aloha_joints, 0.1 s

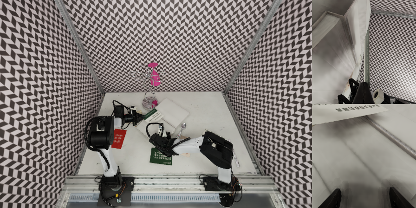R joints 64 112 61 -3 43 40, 294 36 43, 79 8 -61, 14 -99 4, 65. L joints 2 113 56 14 73 -56, 404 158 100, 25 -95 -20, 19 -15 97, 1. Camera -108 61 881, 63 1 -78, 0 -100 -1
[0.034, 1.968, 0.981, 0.249, 1.276, -0.980, 0.01, 1.111, 1.958, 1.067, -0.055, 0.747, 0.703, 0.70]

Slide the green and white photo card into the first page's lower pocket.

[0.023, 1.973, 0.959, 0.315, 1.266, -1.007, 0.00, 1.100, 1.993, 1.049, -0.061, 0.758, 0.706, 0.70]
